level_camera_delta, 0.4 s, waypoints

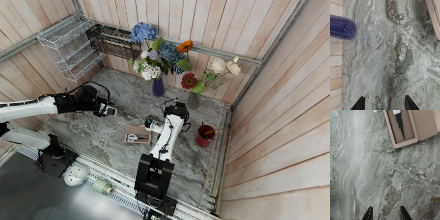R -9 698 314, -33 94 3, 33 9 94, 29. L -302 695 505, 55 72 41, -25 62 -75, 46. Camera 860, 1 82 58, 100 -1 0

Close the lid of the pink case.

R542477478508506499501 L526513485477495501501
